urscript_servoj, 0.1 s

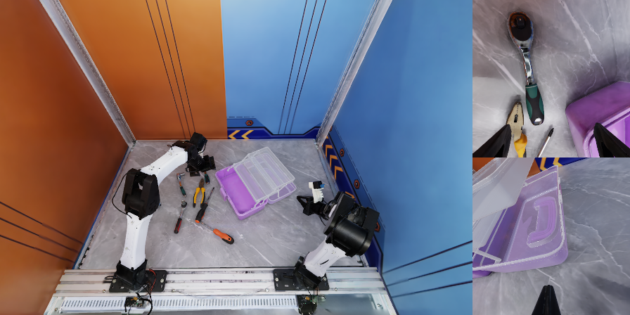R joints -37 99 35 0 -61 -34, 323 -363 50, 70 57 -43, 42 -81 -40, 0. L joints -23 129 112 -54 9 -37, 465 82 80, 23 -26 -94, 18 -94 30, 84. Camera -131 -65 883, 65 0 -76, -1 -100 0
servoj([-0.6427, 1.7260, 0.6136, -0.0004, -1.0663, -0.5863]) # right
rq_move(255) # right
servoj([-0.3975, 2.2598, 1.9581, -0.9452, 0.1642, -0.6385]) # left
rq_move(26) # left

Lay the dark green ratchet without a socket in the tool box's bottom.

servoj([-0.3885, 2.3305, 2.0818, -1.0679, 0.0760, -0.6841]) # left
